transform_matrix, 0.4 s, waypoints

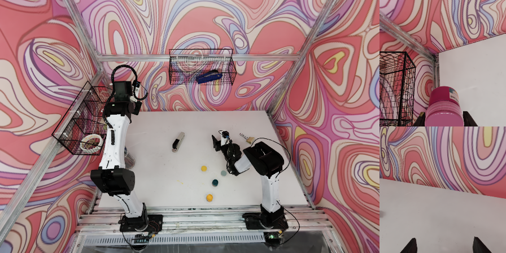R 455 -112 95, 94 34 -3, 34 -94 1, 59. L 472 360 352, 75 25 -61, -6 -90 -44, 35. Camera -124 67 892, 64 -1 -77, -1 -100 0
right matrix: 0.023 0.339 0.941 0.455 0.014 -0.941 0.339 -0.112 1.000 0.006 -0.027 0.095; gripper: 0.059
left matrix: 0.654 -0.060 0.754 0.472 -0.369 -0.895 0.249 0.360 0.660 -0.441 -0.608 0.352; gripper: 0.035

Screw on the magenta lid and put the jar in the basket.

right gripper: 0.060
left matrix: 0.626 -0.010 0.779 0.515 -0.430 -0.838 0.335 0.454 0.650 -0.545 -0.529 0.382; gripper: 0.022
